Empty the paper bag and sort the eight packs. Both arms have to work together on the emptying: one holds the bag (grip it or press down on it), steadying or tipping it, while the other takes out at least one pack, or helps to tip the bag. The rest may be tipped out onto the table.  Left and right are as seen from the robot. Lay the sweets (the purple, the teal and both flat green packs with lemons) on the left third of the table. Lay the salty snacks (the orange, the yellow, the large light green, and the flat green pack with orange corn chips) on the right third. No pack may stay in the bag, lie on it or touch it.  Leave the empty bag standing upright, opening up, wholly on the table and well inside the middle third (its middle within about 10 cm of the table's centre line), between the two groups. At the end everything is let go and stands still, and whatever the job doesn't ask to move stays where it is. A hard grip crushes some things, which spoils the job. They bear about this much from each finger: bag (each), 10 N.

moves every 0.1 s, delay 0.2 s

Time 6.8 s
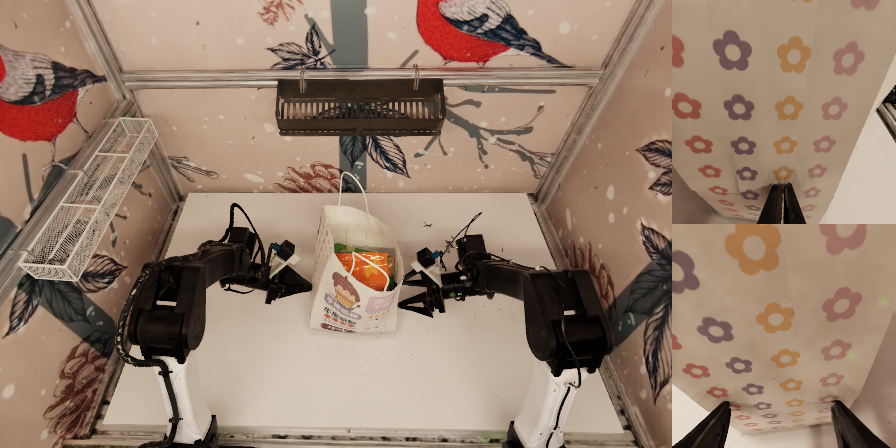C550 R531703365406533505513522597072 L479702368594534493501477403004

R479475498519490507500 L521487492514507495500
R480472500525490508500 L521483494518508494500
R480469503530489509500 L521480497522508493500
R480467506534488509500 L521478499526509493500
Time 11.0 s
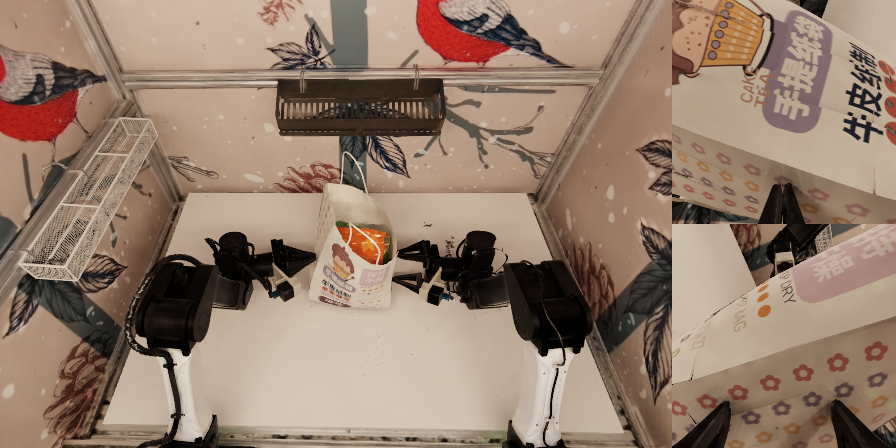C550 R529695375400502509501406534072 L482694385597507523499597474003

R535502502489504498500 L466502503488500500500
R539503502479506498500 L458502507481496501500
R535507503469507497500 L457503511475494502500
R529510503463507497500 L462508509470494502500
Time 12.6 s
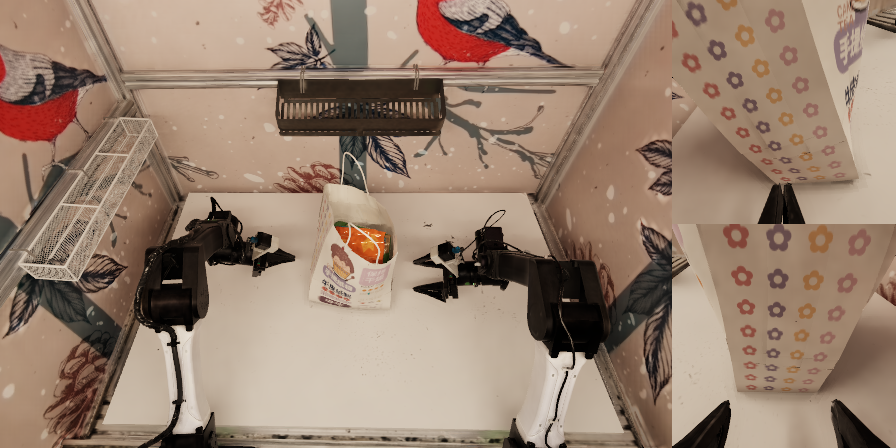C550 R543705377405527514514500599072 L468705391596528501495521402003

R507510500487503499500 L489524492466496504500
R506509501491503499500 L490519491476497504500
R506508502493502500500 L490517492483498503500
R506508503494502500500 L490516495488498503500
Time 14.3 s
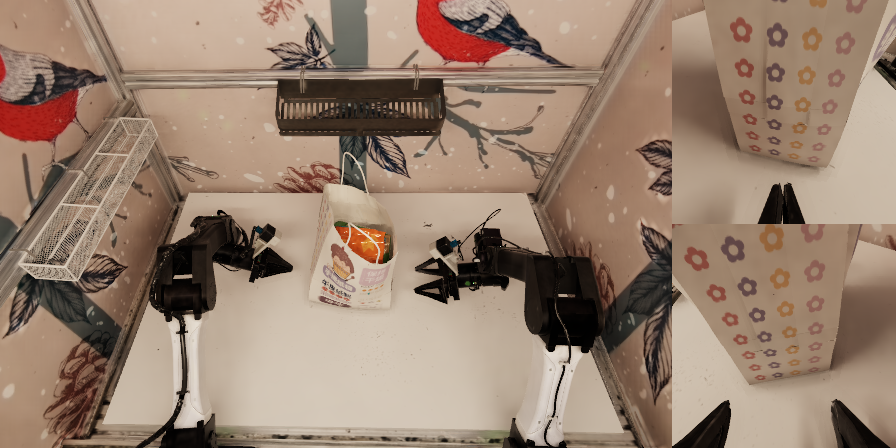C550 R544708377406532512520523595072 L465713389594533491500475403003

R475501501 L523495496
R474502501500498500500 L525486499506501499500
R475502501 L523482502507500499500
R476502502500498500500 L522482503507499498500
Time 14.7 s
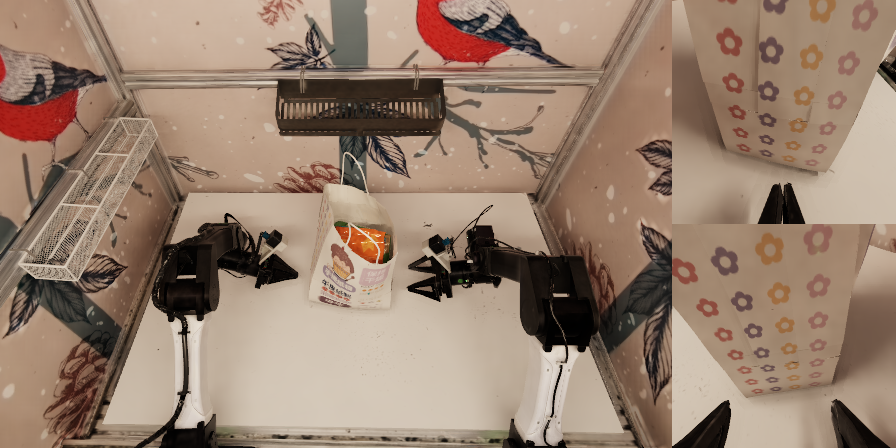C550 R539708379406531511518522596072 L469717387594534489500470404003

R476502502 L522485502506499498500
R483503501 L516485503506499498500
R490502502 L510484505506499498500
R496502502 L505484506506499497500
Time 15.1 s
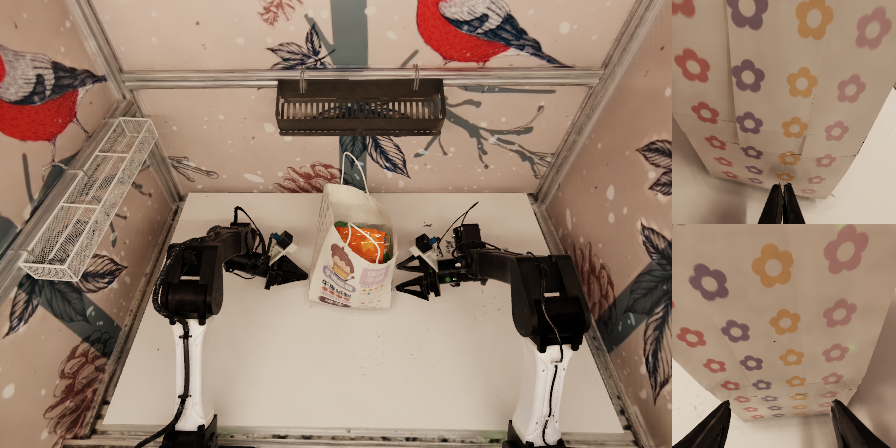C550 R532708379405531508516522596072 L475717385593535490500472404003

R496502500 L504484504506500497500
R496502499 L504484502506501497500
R496502499 L504484501505501497500
R496502498 L504485501505501497500
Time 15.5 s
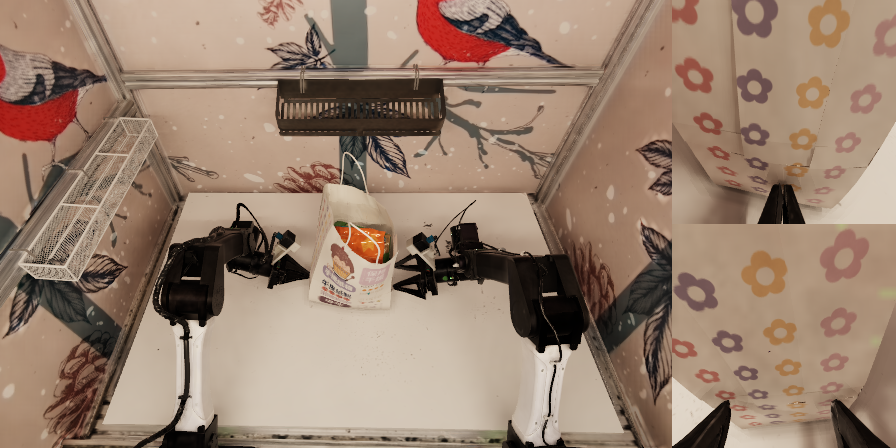C550 R531708380406531509517523596072 L476717386593535491501472404003

R496502497 L504488500504501497500
R497502497 L503493499502501498500
R497501497 L503497499
R497501497 L503498499
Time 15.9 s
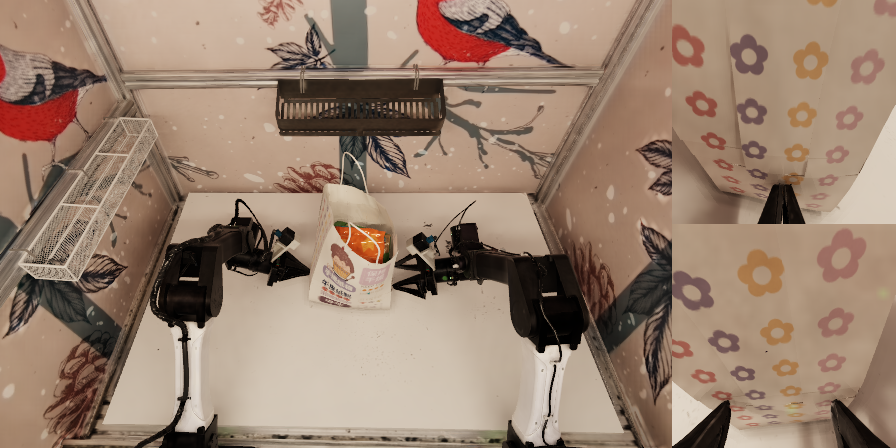C550 R531708380406531510517521596072 L477714387593535492501476403003

R497501497 L503498499
R497501497 L503498499
R497501497 L503498499
R497501497 L503498499
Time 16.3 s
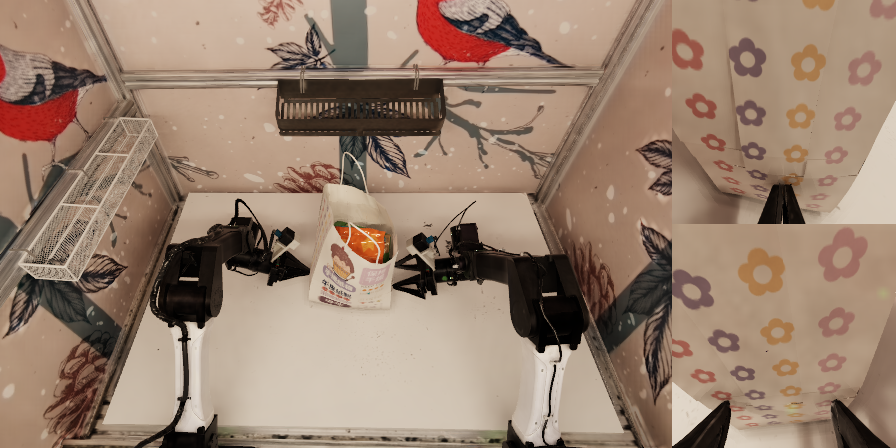C550 R531708380406531510517521596072 L477714387594534492501477403003

R497501497 L502498499
R497501497 L502498499
R497501497 L502498499
R498501497 L502498500
R498501497 L502499500
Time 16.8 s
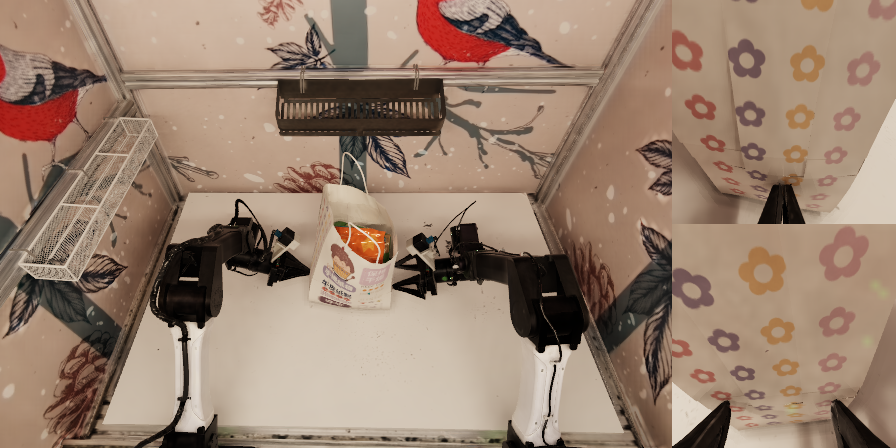C550 R531708380406531510517521596072 L477714387594534492500477403003

R498501497 L502498500
R490498493500496501500 L512496495500503497500
R481495490502493502500 L524493490499506495500
R478494489502492502500 L528492489499507495500
R475493488502492503500 L532491488499507494500
R475487489503491503500 L532484489500507493500
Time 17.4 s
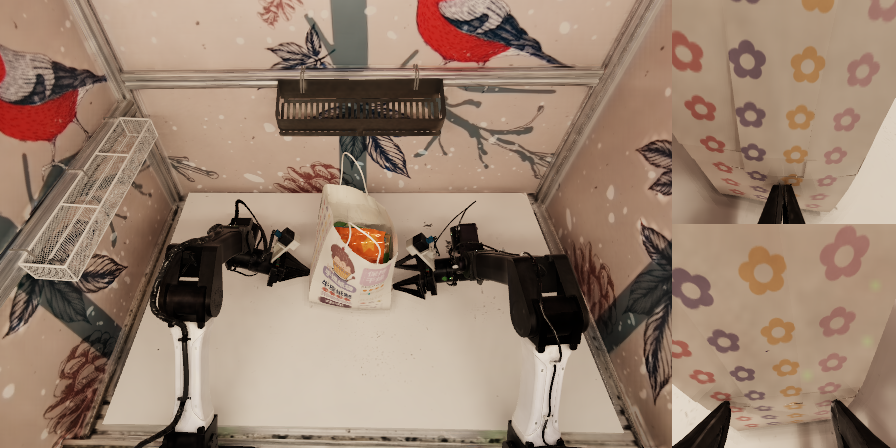C550 R531708380406531510517521596072 L477713386594534492500476403003

R475480490503491504500 L532478490501507493500
R475472490505491504500 L531470490503507492500
R475465491508491505500 L531463491505507492500
R476461492511490506500 L532459491509507492500
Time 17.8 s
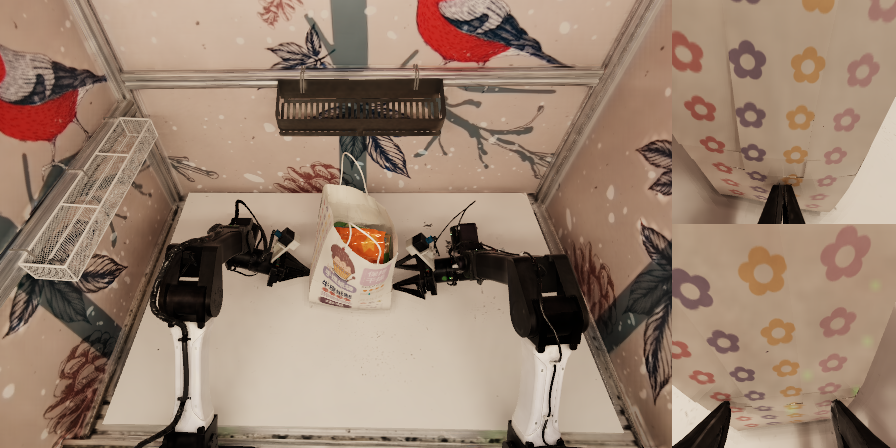C550 R531708380406532510517521596072 L477713386594534492500476403003

R477457493515490506500 L532457492512507491500
R477454495520489507500 L532460492516508491500
R477451497526488507500 L532468490518508491500
R477448499533487508500 L531475490521508491500
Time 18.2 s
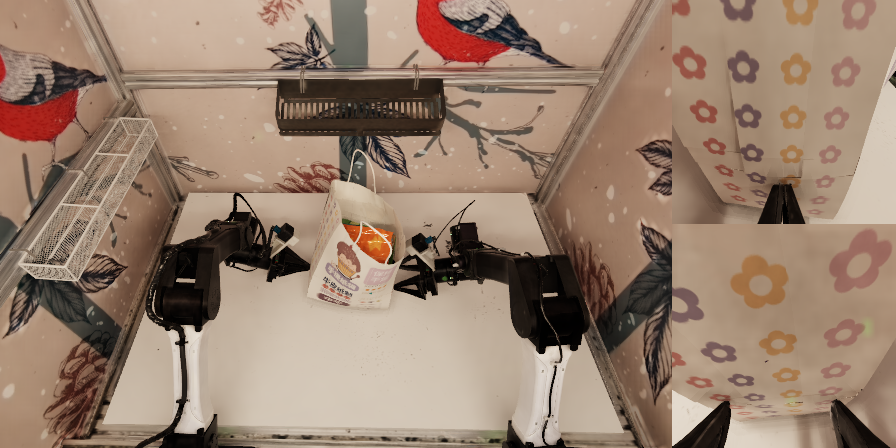C550 R531709380407534510518520596072 L477707387594534494500484401003

R478446501538486509500 L531478490524509491500
R477446500535487510500 L530481492519509492500
R477447499530487511500 L530484492514509492500
R477447498526487512500 L528488492509508493500
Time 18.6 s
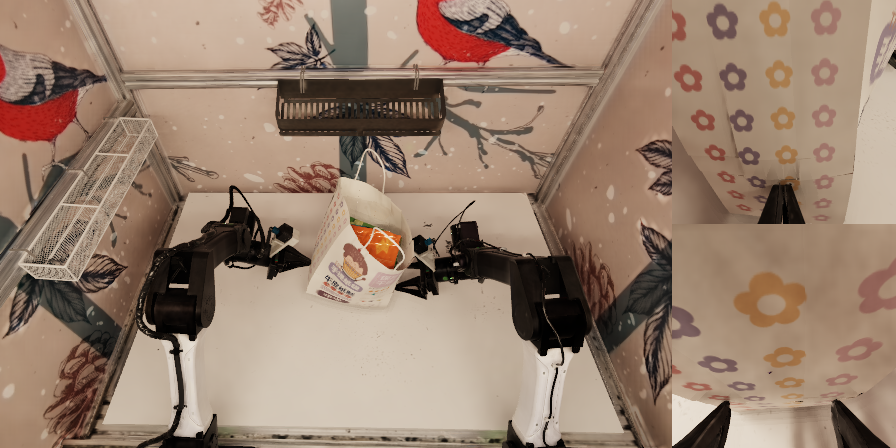C550 R532708380408537512516509598072 L478702387594533499499501400003

R476447496523487513500 L527491490506508494500
R476447495522487513500 L527490490505508494500
R476447495521487513500 L527491490504508494500
R476447494521487513500 L526491490504508494500
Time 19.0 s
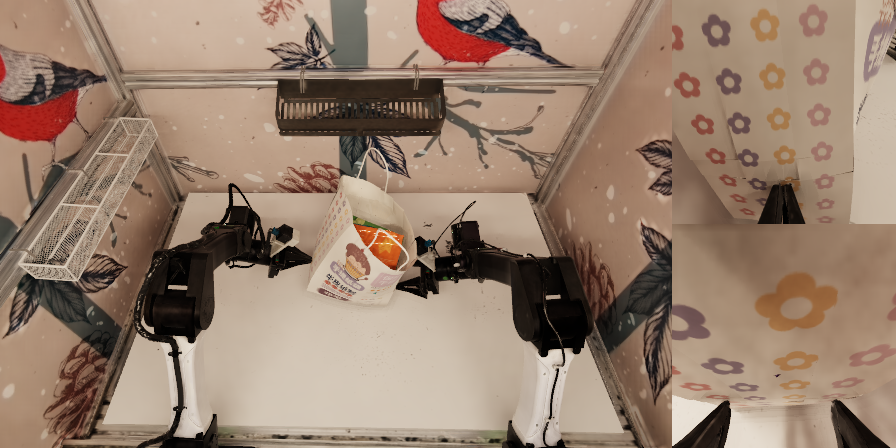C550 R532708381408538514516504599072 L479701387595532500498507400003

R476447494521487513500 L526491489504508494500
R476447494521487513500 L526491489504508494500
R476447494521487513500 L526491489504508494500
R476446494520486513500 L526491489504508494500
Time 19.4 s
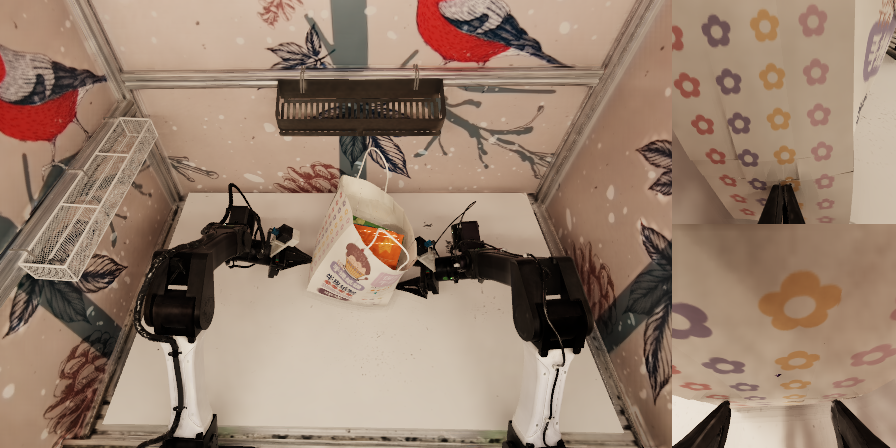C550 R532708381408538514516503599072 L479701387595532500498507400003

R476446494520487513500 L526491490504508494500
R475441493521486514500 L526491489504508495500
R475435493522486514500 L526492488503508495500
R475435493522486514500 L526492488503508495500
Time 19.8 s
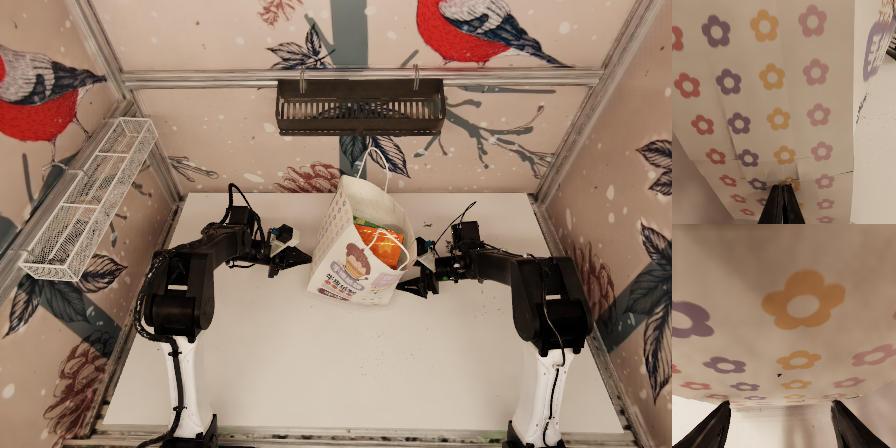C550 R532708381408538514516502599072 L479701387595532500498507400003

R475431492523485515500 L526492488503508495500
R474432492522485515500 L526493488503507495500
R474433491521485516500 L526493488503507495500
R474431490521485516500 L526493488503507495500
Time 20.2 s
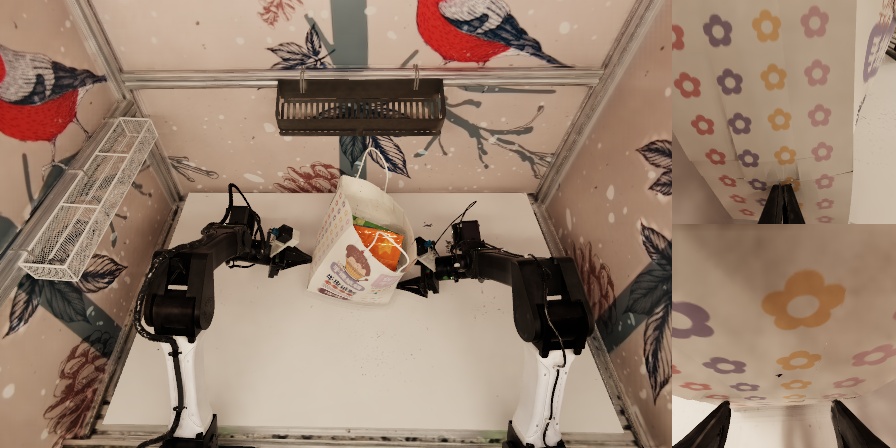C550 R532708381409539515516500599072 L479701387595531500497508400003

R473431490521485517500 L525493488502507495500
R473431490520485517500 L525493488502507496500
R473432489520485517500 L525494488502507496500
R473433489519485517500 L524494488501507496500
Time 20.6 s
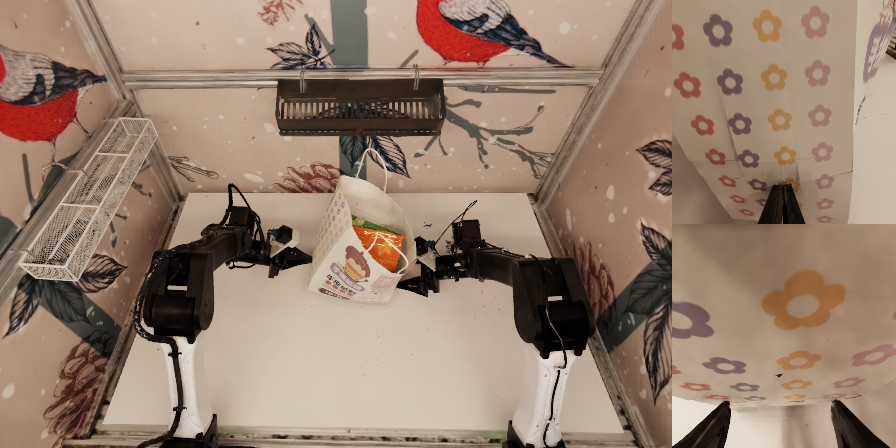C550 R532707382409539516516498599072 L479701387595530500497509400003

R474433489519485517500 L524494488501507496500
R474433489519485517500 L524495488501507496500
R474433489519485517500 L524494488501507496500
R474433489519485517500 L524495488501507496500
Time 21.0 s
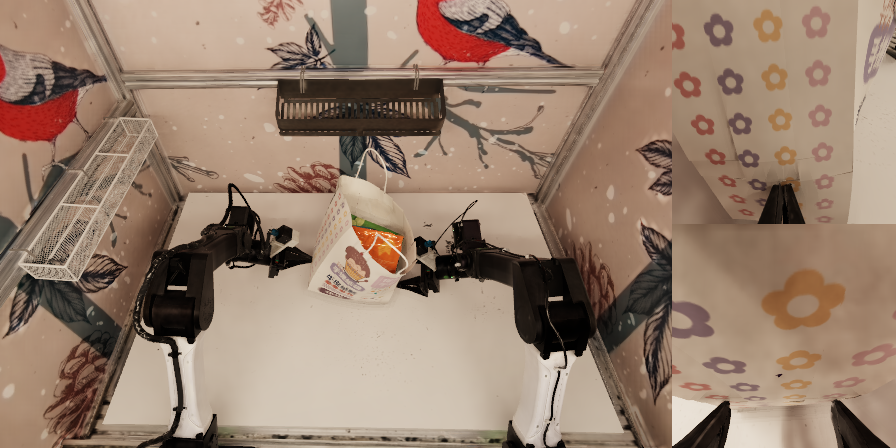C550 R532707382409539516516497599072 L479701387595530501497510401003

R474433489519484517500 L523495488501507496500
R474434489519484517500 L523495488501507496500
R474433489519485517500 L523495488501507496500
R474433489518485517500 L523495488501507496500
R474433489518485517500 L523495488501507496500
R500500500500500500500 L500500500500500500500
hold
R499498500 L500500500
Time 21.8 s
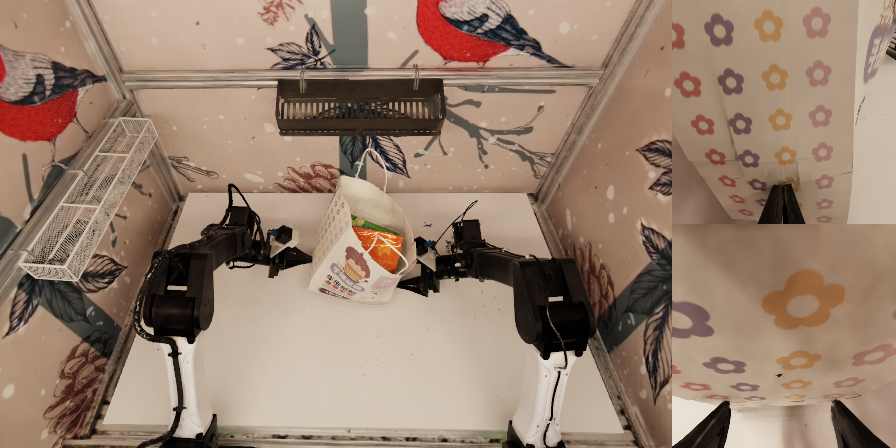C550 R532707382409539516516497599072 L479701387595530500497510400003

R501494501 L498502502
R502493502 L496503504501499502500
R502493502 L496504505502498503500
R502493502 L496504505502498503500
